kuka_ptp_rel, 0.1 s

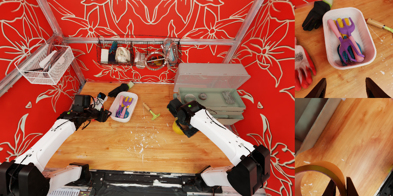R joints 32 80 70 -80 23 90, 227 -238 160, 21 -32 -92, -84 -54 -1, 15. L joints -4 67 50 -30 14 14, 323 235 163, 63 -29 -72, -42 -91 1, 60. Camera -98 -34 794, 65 3 -76, 4 -100 -1

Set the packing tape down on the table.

R: PTP_REL {A1 1.50, A2 1.88, A3 0.49, A4 1.01, A5 -1.10, A6 1.45}
R: GRIP(0.0)
